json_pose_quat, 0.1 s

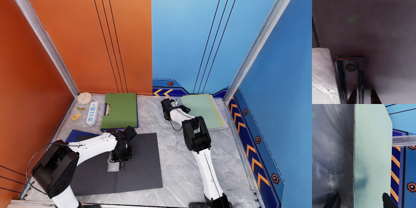R 557 -275 33, 47 -77 -44, 8 -46 88, 51. L 245 120 16, 0 0 -100, 9 -100 0, 17. Camera -56 -40 835, 65 -2 -76, -2 -100 1
{"right": {"position": [0.557, -0.275, 0.033], "rotation": [0.494, 0.835, 0.158, 0.187], "gripper": 0.051}, "left": {"position": [0.245, 0.120, 0.016], "rotation": [0.002, -0.999, -0.045, 0.002], "gripper": 0.017}}

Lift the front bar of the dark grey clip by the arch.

{"right": {"position": [0.558, -0.274, 0.037], "rotation": [0.495, 0.833, 0.155, 0.194]}, "left": {"position": [0.245, 0.120, 0.017], "gripper": 0.016}}
